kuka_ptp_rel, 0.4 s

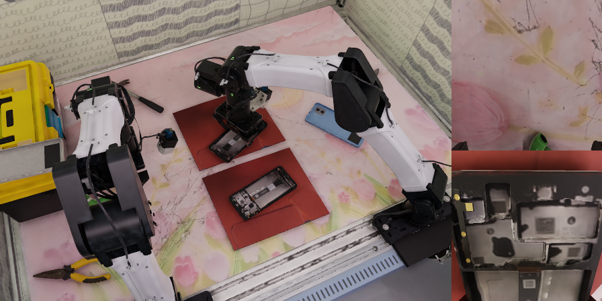R joints 39 140 122 -74 1 105, 359 -11 30, -3 -3 -100, -91 -41 4, 73. L joints -6 105 80 -66 -2 85, 330 273 88, -2 1 -100, -100 2 2, 90. Camera -122 236 837, 47 -21 -86, -40 -92 0

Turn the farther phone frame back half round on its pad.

R: PTP_REL {A1 0.00, A2 0.06, A3 -0.06, A4 0.14, A5 0.23, A6 -22.02}
R: GRIP(69.0)
L: GRIP(90.6)
